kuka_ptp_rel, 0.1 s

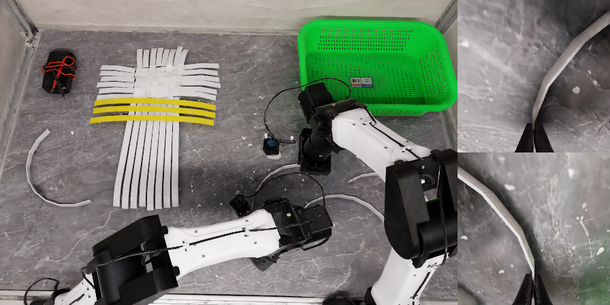R joints 16 112 73 -49 -3 -67, 342 -197 20, 2 5 -100, 99 -12 2, 1. L joints -71 127 96 -60 -2 -109, 143 -89 19, 4 3 -100, 62 -79 1, 1. Camera 4 -2 859, 40 -1 -92, 0 -100 1

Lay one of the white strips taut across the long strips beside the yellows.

R: PTP_REL {A1 0.57, A2 -1.32, A3 0.95, A4 0.56, A5 -0.26, A6 1.57}
R: GRIP(0.0)
L: PTP_REL {A1 1.11, A2 -3.39, A3 -3.80, A4 0.71, A5 -3.06, A6 6.18}
L: GRIP(0.0)
